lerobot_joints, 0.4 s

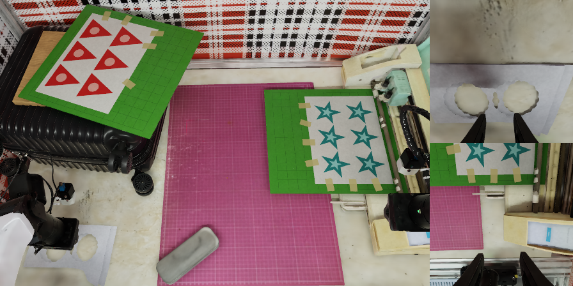R joints -17 65 68 -78 -5 -18, 210 -353 208, 25 0 -97, 1 -100 0, 43. L joints 23 75 41 -53 0 25, 187 381 56, 4 2 -100, -5 -100 -2, 30. Camera 9 -13 902, 46 4 -89, 1 -100 -4
{"right_j1.pos": -16.6, "right_j2.pos": 65.3, "right_j3.pos": 68.1, "right_j4.pos": -78.4, "right_j5.pos": -4.5, "right_j6.pos": -17.6, "right_grip.pos": 47, "left_j1.pos": 22.7, "left_j2.pos": 75.3, "left_j3.pos": 40.6, "left_j4.pos": -52.6, "left_j5.pos": -0.1, "left_j6.pos": 25.1, "left_grip.pos": 33}

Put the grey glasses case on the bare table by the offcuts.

{"right_j1.pos": -16.6, "right_j2.pos": 65.3, "right_j3.pos": 68.1, "right_j4.pos": -78.4, "right_j5.pos": -4.5, "right_j6.pos": -17.6, "right_grip.pos": 47, "left_j1.pos": -20.9, "left_j2.pos": 69.6, "left_j3.pos": 41.0, "left_j4.pos": -58.2, "left_j5.pos": 0.5, "left_j6.pos": -12.2, "left_grip.pos": 33}
